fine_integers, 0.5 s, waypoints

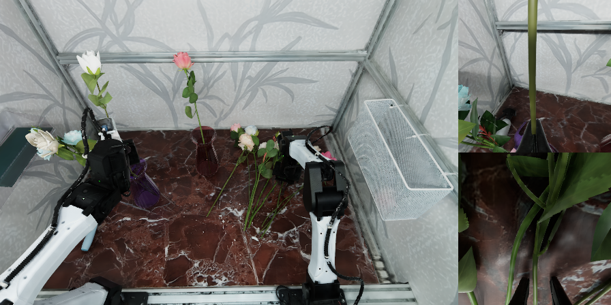R 422 -280 13, -2 -1 -100, -38 -92 2, 23. L 374 271 345, 93 31 -20, 31 -95 -4, 1. Camera -114 -51 882, 63 -1 -78, -2 -100 0
42243,-28002,1327,30641,-6042,-270,2304,37411,27090,34535,-22412,-3159,-18250,126

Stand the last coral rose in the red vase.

42146,-27795,584,30843,-5898,-143,0,39411,27059,26035,-23835,-2932,-16062,0
